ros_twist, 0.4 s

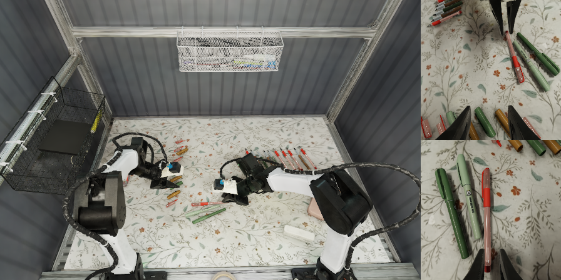R 279 1 31, 1 65 -76, 100 3 4, 19. L 326 185 95, 4 -75 -66, -98 9 -17, 46. Camera -134 61 877, 64 -1 -77, -2 -100 -1

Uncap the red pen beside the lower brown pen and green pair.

right_twist: {linear: {x: 0.001, y: 0.000, z: -0.002}, angular: {x: 0.00, y: 0.00, z: 0.00}}
right_gripper: {position: 0.018}
left_twist: {linear: {x: 0.000, y: 0.000, z: 0.000}, angular: {x: 0.00, y: 0.00, z: 0.00}}
left_gripper: {position: 0.046}
